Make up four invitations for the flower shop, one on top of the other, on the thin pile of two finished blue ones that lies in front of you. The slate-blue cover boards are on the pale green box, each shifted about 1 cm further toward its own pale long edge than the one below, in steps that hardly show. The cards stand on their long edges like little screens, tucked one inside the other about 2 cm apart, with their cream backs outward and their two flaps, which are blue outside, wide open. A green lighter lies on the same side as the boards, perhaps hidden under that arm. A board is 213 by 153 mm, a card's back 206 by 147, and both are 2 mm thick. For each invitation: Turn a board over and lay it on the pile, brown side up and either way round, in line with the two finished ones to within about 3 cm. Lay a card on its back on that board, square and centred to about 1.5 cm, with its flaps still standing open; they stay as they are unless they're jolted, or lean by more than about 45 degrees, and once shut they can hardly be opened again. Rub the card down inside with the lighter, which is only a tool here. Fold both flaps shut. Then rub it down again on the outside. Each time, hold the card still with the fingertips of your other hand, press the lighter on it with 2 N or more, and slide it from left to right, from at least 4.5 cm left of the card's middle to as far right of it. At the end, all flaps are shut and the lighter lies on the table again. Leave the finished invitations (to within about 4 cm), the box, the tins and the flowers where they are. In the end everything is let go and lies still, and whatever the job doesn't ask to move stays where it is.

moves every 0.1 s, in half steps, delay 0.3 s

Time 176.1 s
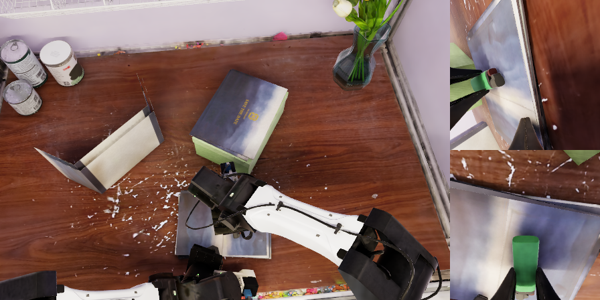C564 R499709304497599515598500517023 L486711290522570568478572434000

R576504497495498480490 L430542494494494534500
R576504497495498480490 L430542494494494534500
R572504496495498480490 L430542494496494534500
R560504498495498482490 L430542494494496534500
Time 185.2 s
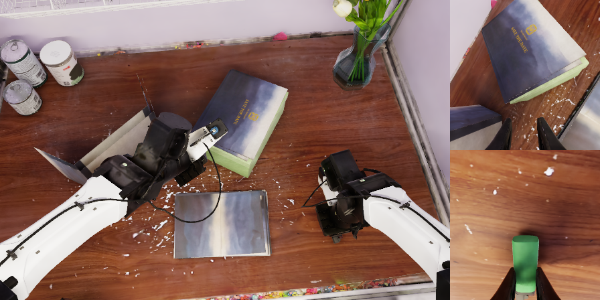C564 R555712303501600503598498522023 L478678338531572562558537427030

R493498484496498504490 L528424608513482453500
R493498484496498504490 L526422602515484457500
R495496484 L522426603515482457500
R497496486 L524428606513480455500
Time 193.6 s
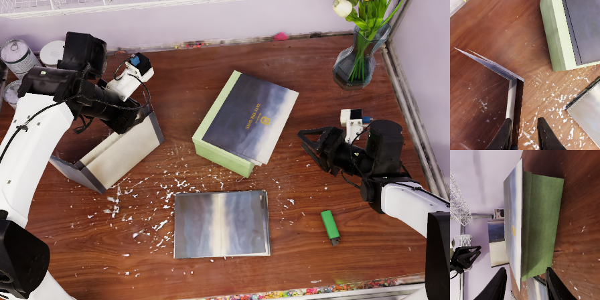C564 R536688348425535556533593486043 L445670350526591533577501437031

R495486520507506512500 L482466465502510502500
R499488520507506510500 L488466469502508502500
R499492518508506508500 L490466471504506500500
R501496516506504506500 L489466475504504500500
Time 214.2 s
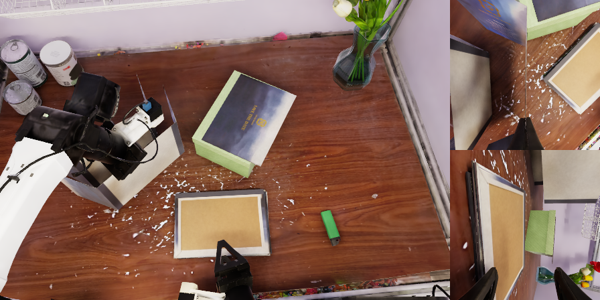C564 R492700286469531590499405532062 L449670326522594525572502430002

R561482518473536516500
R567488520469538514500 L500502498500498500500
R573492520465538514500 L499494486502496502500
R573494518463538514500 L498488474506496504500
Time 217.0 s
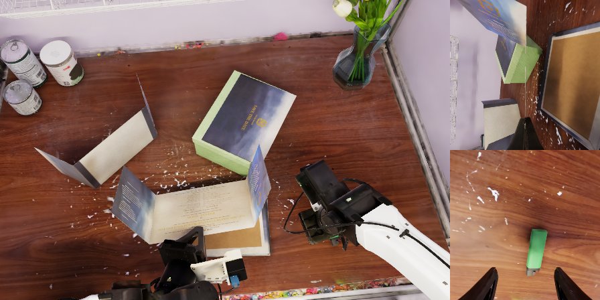C564 R548702302508598519593486533062 L481680293525543587514587453002

R515536487475510513500 L526534500524502503500
R499536488483502511500 L512534507518498499500
R493524490492498508500 L498522508512496497500
R495528486492498506500 L491520510508494496500
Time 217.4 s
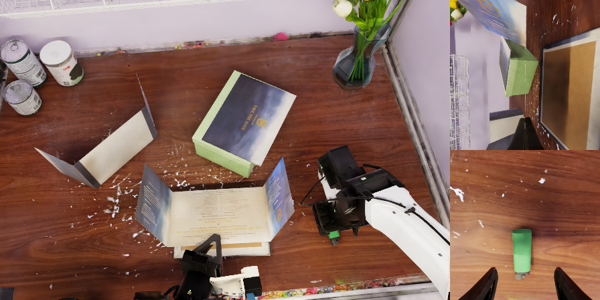C564 R555706303504600505598495521062 L490688291529533590502593464002

R497530486492500504500 L487518511506494494500
R497526484492500504500 L485520511506492498500
R499516484492500504500 L481526511506492500500
R499506486494500504500 L483522513504492500500
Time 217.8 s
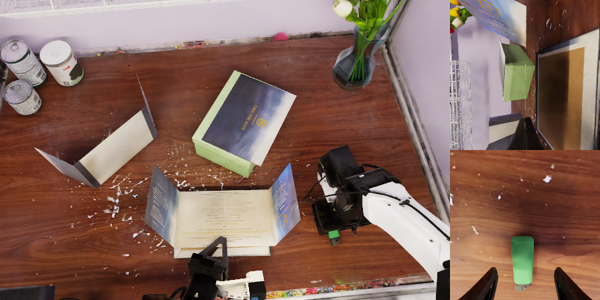C564 R555711304502600503598498521062 L492692291531530590501595468002

R499502486494500504500 L481524513504492500500
R499502484492500504500 L481520511504494500500
R501502480492500502500 L481520509504494500500
R501502482492500502500 L483520509504494500500
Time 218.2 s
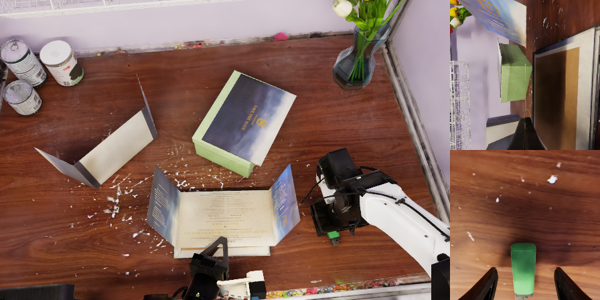C564 R554713304501600503598498521062 L492695291530530591500595469002

R503502482492500500500 L483524509502494500500
R503500488 L483520509
R502500492 L482516507
L484510505
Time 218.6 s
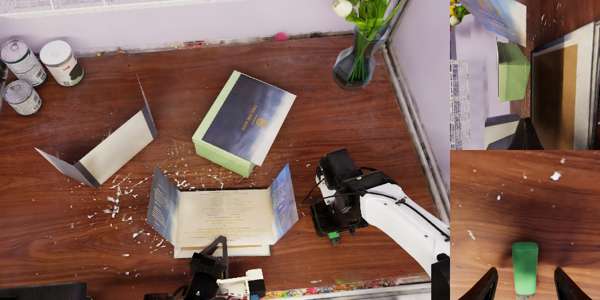C564 R554713303500600501598500521062 L492697292530529591500595469002

L484512503
L484512503
L484512503
L486510503
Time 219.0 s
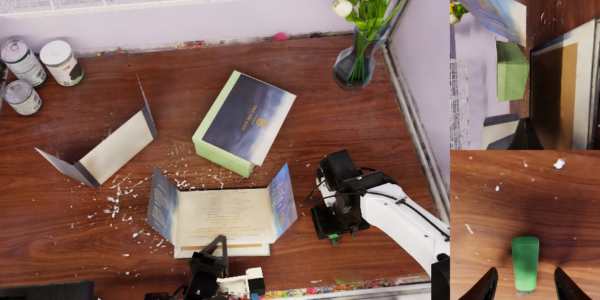C564 R554713302500600499598500521062 L491698293529529591501595470002

L492504504
L494500502
L496498502
L496498502
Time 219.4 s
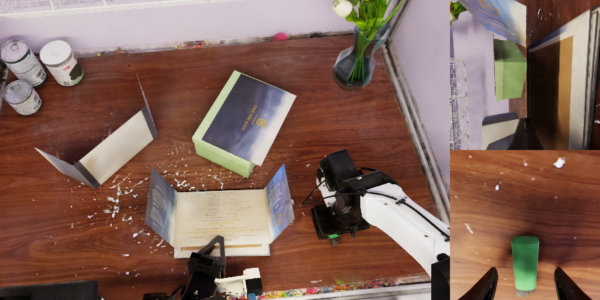C564 R554713301500600499598500521062 L490700293529529591500595469002

hold
hold
hold
hold
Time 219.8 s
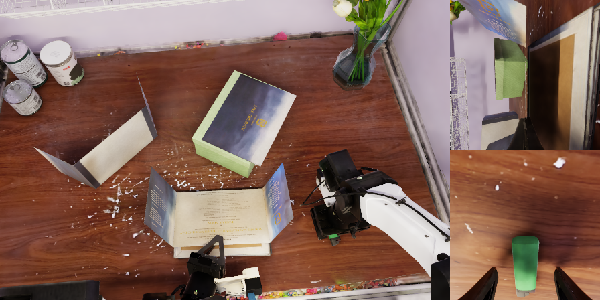C564 R554713301500600499598500521062 L490700293528529592501595470002

hold
R500500502500500500460 L500504500500500500540
R500500502500500500460 L500508500500500500540
R500500502500500500460 L500506500500500500540
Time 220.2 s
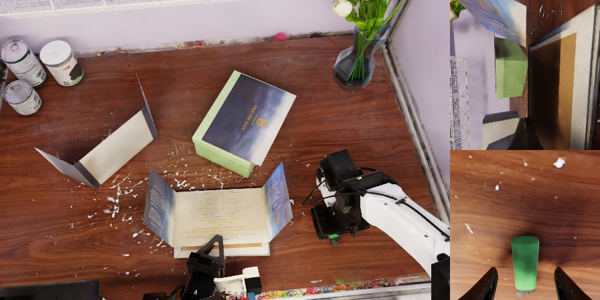C564 R554713301500600499598500521062 L489700293528528592501595470002

R500500502500500500476 L500504500500500500539
R500500502500500500478 L500500500500500498533
R500500502500500500478 L500500500500500498514
R500500502500500500478
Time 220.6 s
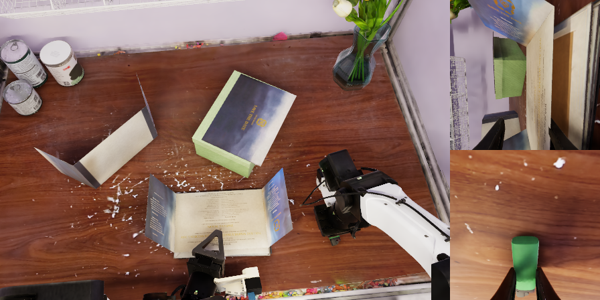C564 R554713301500600499598500521023 L489700293527528592500596470055

hold
R492480502504498502490 L502502492
R486462501506496502490 L503500486
R478432503510494503490 L503502482
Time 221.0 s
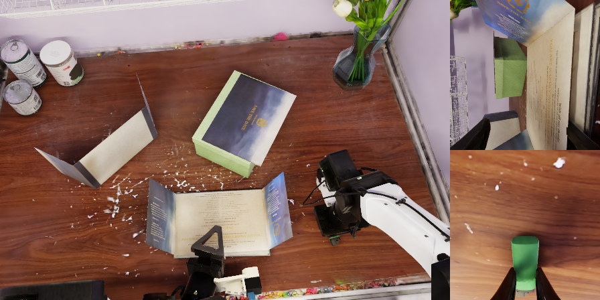C564 R554713301500600499598500521023 L489700293527528592501596471078

R472408506516494505490 L503502480
R472406504516494505490 L503500484
R476412497512496505490 L503498486
R483426489508496502490 L505496486
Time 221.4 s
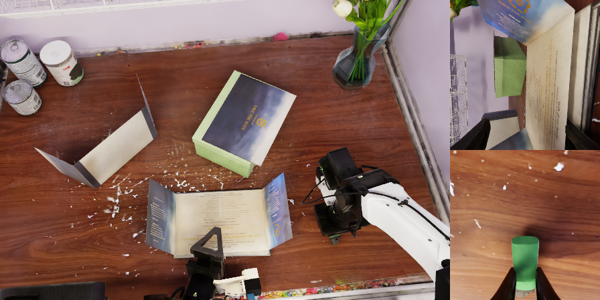C564 R553709302500600501597500523023 L489701292527528592502596471078

R485436487506498502490 L507496486
R487444489506498502490 L509496486
R488452491 L509496488
R490458495506500502490 L509496488
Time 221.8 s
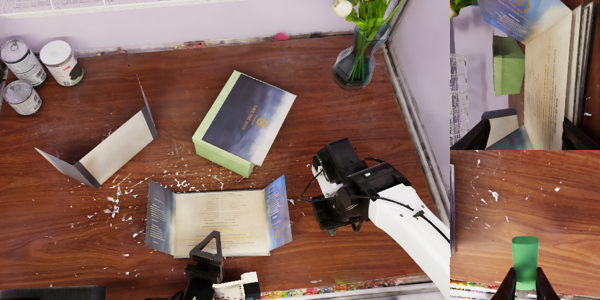C564 R549697303497600508596501527023 L488701291526528592502596471078

R490462495506500502490 L509494486
R492464498508500502490 L511494487
R490464499508500502490 L511494487
R490464499510500503490 L511494487498506502500
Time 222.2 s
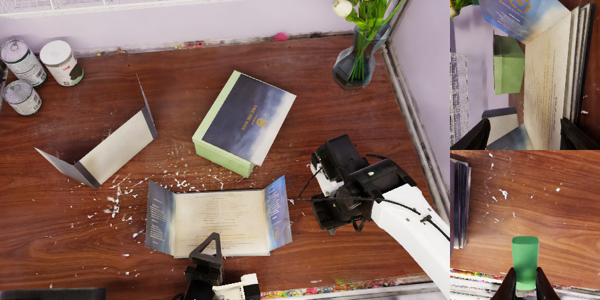C564 R548691303496600508596501528023 L488701290526527593502596471078

R492470502508502502490 L511494489498506502500
R496476502508502502490 L511496485498506502500
R498480502508502500490 L511496483498506500500
R498482502508502500490 L511494483
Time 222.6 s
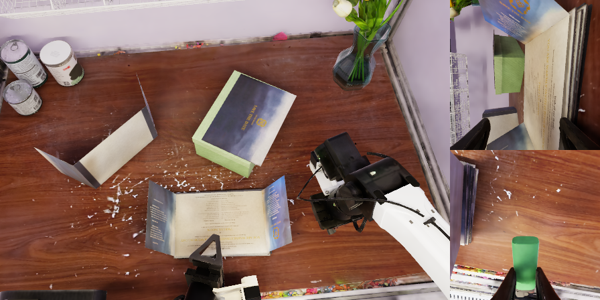C564 R547688302496599509596502529023 L488701289526527593502596472078

R498482502508502500490 L511494487
R498482502508502500490 L509494490
R498484504506502502490 L510494493
R498488504 L510492493
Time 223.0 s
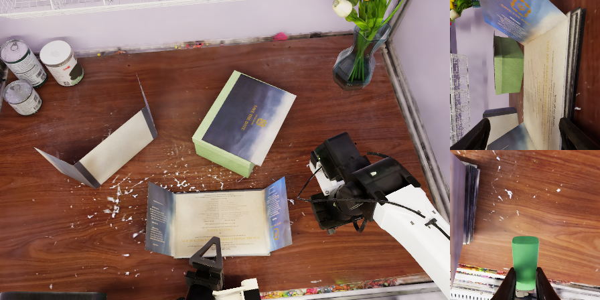C564 R546688302496599509596502529023 L489701288526527593502596472078

R500496502 L512492495
L510492497
L508496498
L504500498
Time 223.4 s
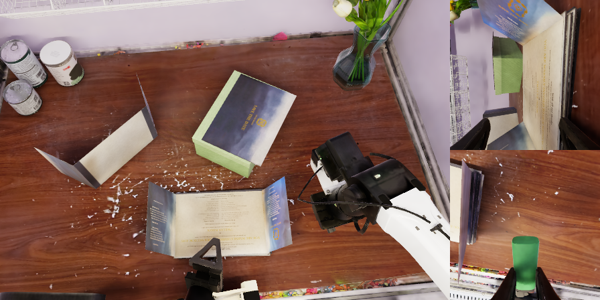C564 R546686302495599512596502528023 L489701287527527592500596471078

hold
hold
hold
hold
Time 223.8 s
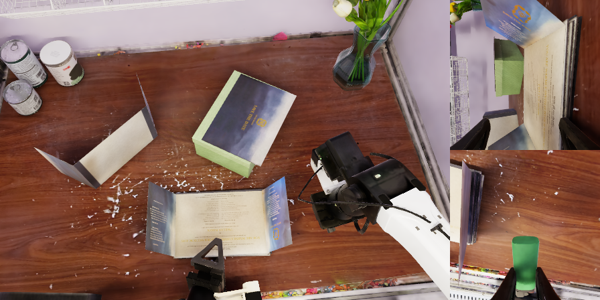C564 R546686302495599512596502528023 L490700287528528592501596471078

R482486499504496500490 L500500500500500500460
R466468500510494503490 L500500500500500500460
R444452501514494505490 L500500500500500500460
R432440504518494505490 L500500500500500500461
R430438506516496505490 L500500500500500500470
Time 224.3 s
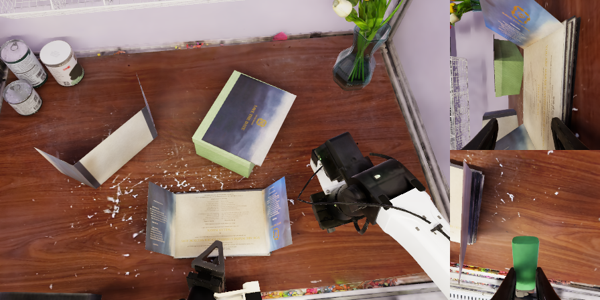C564 R545685302495599513596501529023 L490701287528528592501596471050

R454460505510500503490 L500500500500500500493
R452476505506504500490 L498500502496500502500
R440490504502504498490 L496502504492500506500
R418486505504502498490 L494502506490500505500
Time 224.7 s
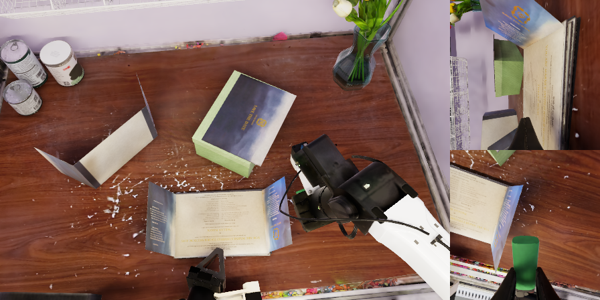C564 R534676302490597521593502536023 L490701287528528592501596471000

R437488508 L492504506492500506500
R439494510504506500490 L485512509485500511500
R435500510502506498490 L481514509479502515500
R415502511 L481512511473502516500
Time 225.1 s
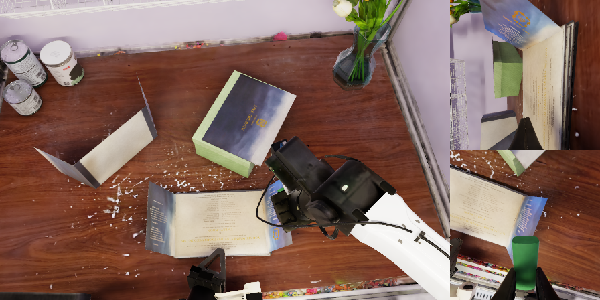C564 R524672301489597523593502537023 L490700286529531591500595468000

R433506508 L484512507479502515500
R438514506500508498490 L482520505477504519500
R435520508498510498490 L478526503475504521500
R415524509498508498490 L476522507471504520500
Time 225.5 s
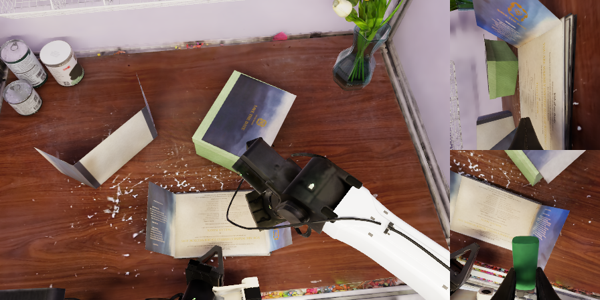C564 R513671302489596524593501537023 L489699288528540587497591459000

R434522506498506498490 L484516505477502515500
R442534505498508498490 L484518503477504517500
R444544507496512498490 L482520501475506519500
R427554508496512498490 L478518505471506520500
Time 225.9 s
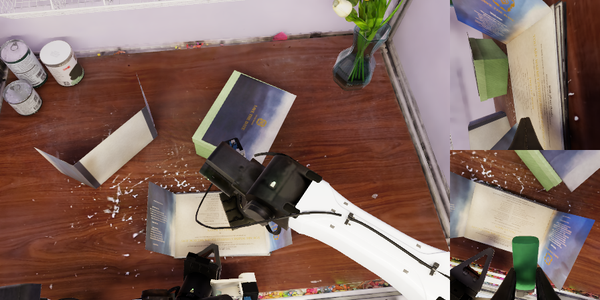C564 R502673302490597523593502535023 L487701289526552582490585449000

R440548506496510498490 L484512503479506517500
R442554507496510500490 L488520499483506515500
R444556507496512500490 L488532495487506513500
R432566506494512502490 L488536499489504511500
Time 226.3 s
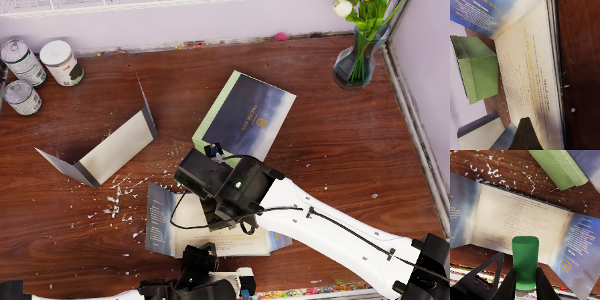C564 R494679302493598520595501532023 L485702290523562575485578439000

R444558503496510500490 L490532501493504512500
R444560499494510500490 L490534501495504510500
R440560498492510502490 L492534502498502508500
R434564500492510502490 L490534501498502508500
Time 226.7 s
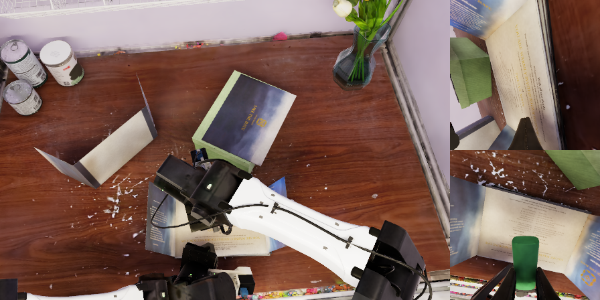C564 R486687302495598518596500527023 L484704290523567570482574435000

R450560497492508500490 L488532501498502508500
R462558494492508500490 L488534501500500508500
R472550494494506502490 L488534503500500508500
R472548496496504502490 L486536503500500508500
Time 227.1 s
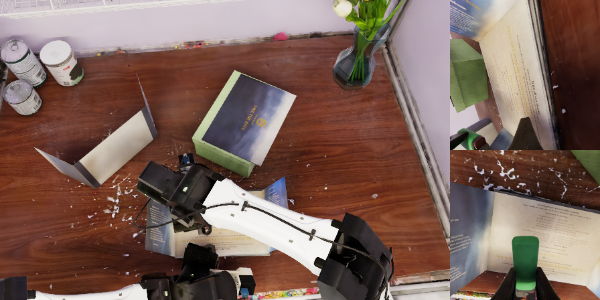C564 R479695303496599516597500523023 L485706289523569569481573434000

R476548497 L486530503500500506500
R482550495 L486524503
R486544495 L488520503500500506500
R492544492 L486520501500500508500
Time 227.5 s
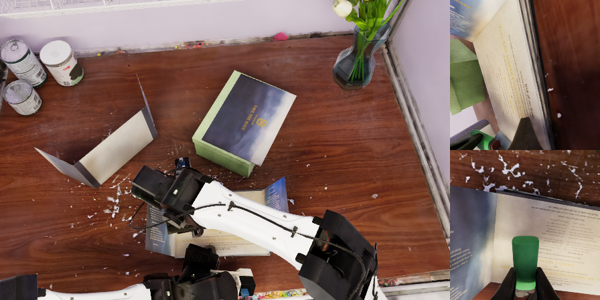C564 R476700303497599515598500520023 L485708289523569569480572434000

R497548490494500496490 L486520501500500508500
R501554488492500494490 L486520501500500508500
R501552488492500494490 L486518501500500508500
R503548488492498494490 L490510501
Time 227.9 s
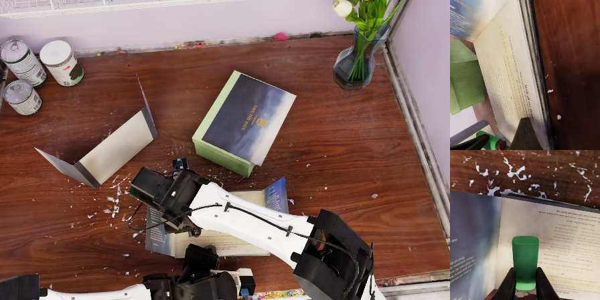C564 R474702303495599515598502519023 L485709289523569569481573434000

R501542488492498496490 L492508502
R501538488494498496490 L492508502
R501536490494498496490 L492508500
R503534490494498496490 L492506500
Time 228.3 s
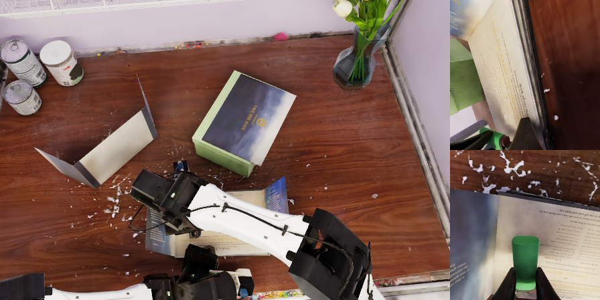C564 R474705303496599515598501519023 L484710290522569569480572434000

R503532490494498496490 L492506498
R503530490494500496490 L492506498
R500520492 L492506498
R500514494 L492506498
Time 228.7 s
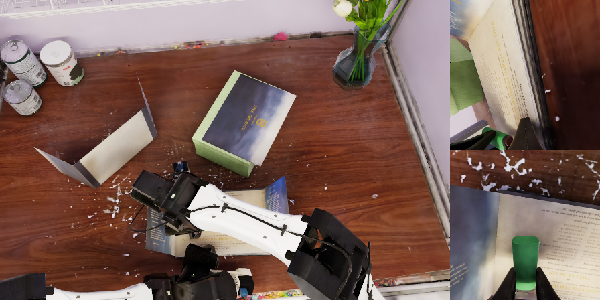C564 R474706303496599514598502519023 L484710290522569569480573434000

R500516494 L492506498
R500514494 L492506498
R500514494 L492506498
R500514496 L492506498
R502514496 L494504500
R502514496 L494504500
R508506502502500494490 L487520489494504508500
R512500509504500492490 L479534481487506513500
R516500507504500492490 L469542476483506517500
R520502505503500490490 L460550470481506523500
R530504506503500486490 L454550469480506525500
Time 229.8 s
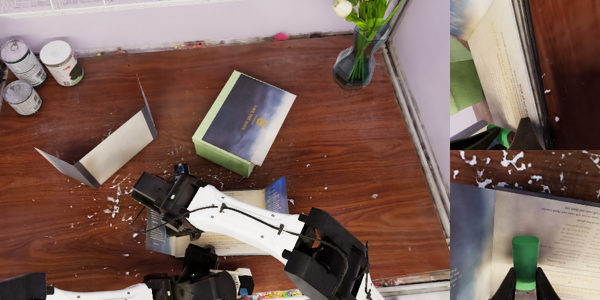C564 R474707302497599513598501519023 L484710290522569569480573434000

R538506504503500484490 L446550469482506529500
R546506505501500480490 L440552468482504531500
R554508503501500478490 L434554468482504535500
R562510502502500474490 L428554468482504537500
R570510500500500470490 L424554467482502539500
R578508501500500470490 L424554467482502539500
R586508499500498470490 L426552468482502537500
R592506497500498470490 L424554467482504539500
R600506498500498468490 L426554468482504539500
R608506498498498466490 L426552470482504537500
R614508499496500464490 L426552468482504537500
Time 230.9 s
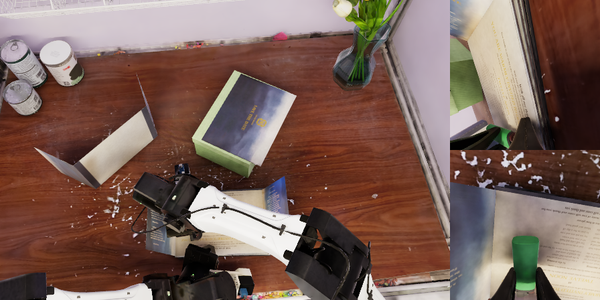C564 R474707302495599514598502519023 L484710290522569569480573434000

R620508501496500462490 L428552468482504537500
R620506499496500462490 L428552468482502537500
R622504499496500460490 L430550468482502537500
R624504499496500460490 L430550468482502537500
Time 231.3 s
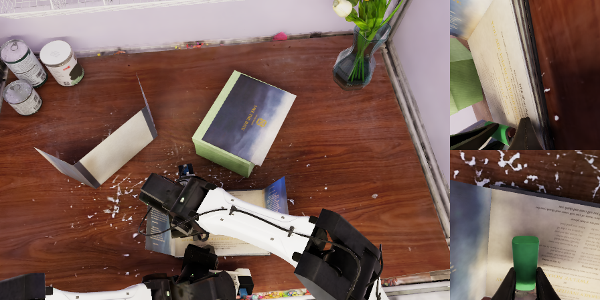C564 R476707302492599515598505520023 L484710290522569569480573434000

R620502499496500462490 L428552468482504537500
R622506499496500462490 L426552466482504537500
R622506499498500462490 L428552466482504537500
R618504499498500464490 L432548468482502535500
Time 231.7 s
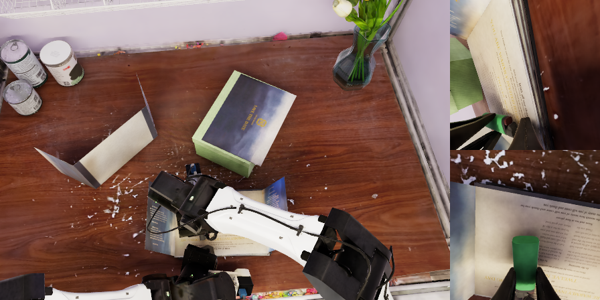C564 R480707303493599514598504520023 L484710290522569569479573434000

R618504499498500462490 L434548468482502535500
R616502499498500464490 L432550468482502535500
R616500499498500464490 L430552468482504535500
R618500497498500464490 L432550468482504535500
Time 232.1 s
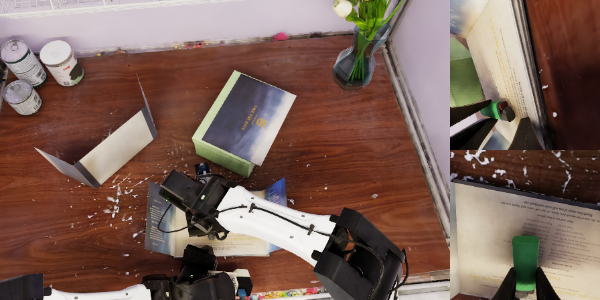C564 R485707303493599514598504520023 L483710289521569569479572434000

R616500497498500464490 L434548466482504535500
R612502499498500464490 L436546468482504533500
R612500497498500466490 L434548468482504535500
R610498497498500466490 L434550468482504535500
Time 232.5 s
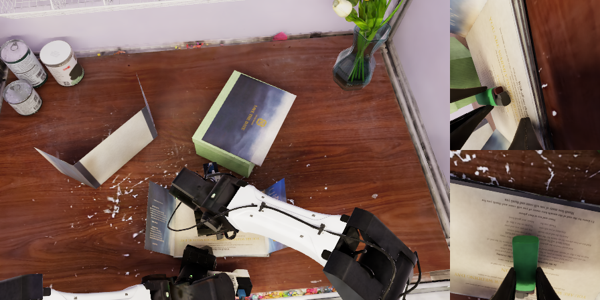C564 R490707303494599514598503520023 L483710289521569569479572434000

R612498497498502466490 L434550468482504535500
R610496497498502466490 L434548468482504533500
R606492496498500468490 L434548468482504533500
R606490496500500468490 L436548468482504533500
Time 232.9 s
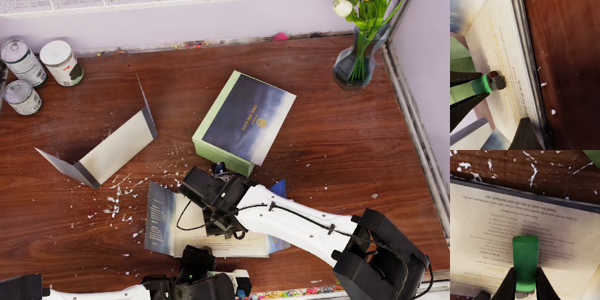C564 R494707303495599514598502520023 L483710289521569569478572434000

R602490496500500470490 L438546468482504533500
R596488496500500472490 L438548468482504533500
R594488496500500474490 L438546468482504533500
R592490497499498476490 L438546466482504533500
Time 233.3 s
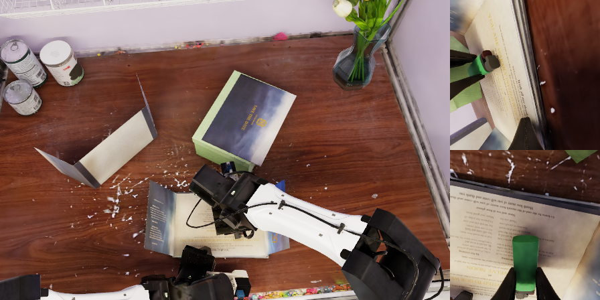C564 R500708304498599513598500519023 L482710289521569569478572434000

R582490497501498476490 L438546466482504533500
R572490498501498476490 L438544466482504533500
R548490501503498482490 L456532471486504525500
R534490502503500486490 L469524474489504519500
